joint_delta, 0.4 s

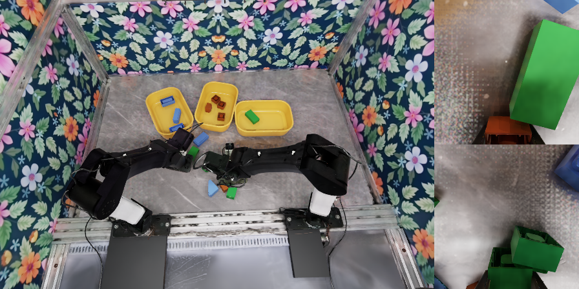R joints 67 103 61 -41 14 66, 167 -20 31, 26 1 -97, 1 -100 -1, 31. L joints -32 84 37 -27 -5 -19, 234 170 17, 26 -7 -96, -25 -97 0, 31. Camera -156 36 896, 48 -1 -88, -4 -100 -1

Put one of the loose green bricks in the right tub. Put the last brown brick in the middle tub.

R488404500461496472469 L498392549428495525469
